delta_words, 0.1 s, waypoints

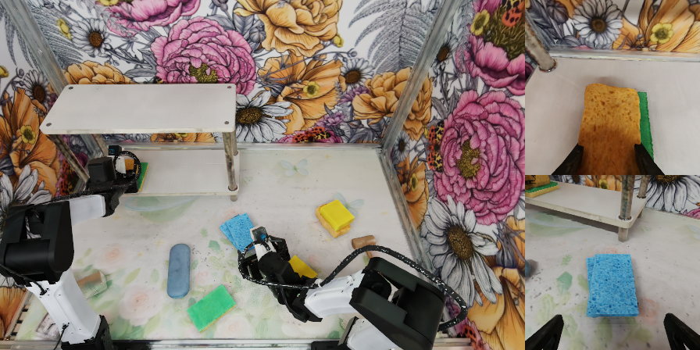R -8 793 400, -41 39 82, 89 -1 45, 94. L -429 777 647, -7 52 85, 100 2 8, 39. Camera 880, 1 77 64, 100 -1 0

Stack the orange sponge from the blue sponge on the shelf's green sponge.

R left 3 up 5 away 3 tipaway 1 cw 1 tipleft 1 L right 8 up 12 away 7 tipaway 5 cw 3 close 6
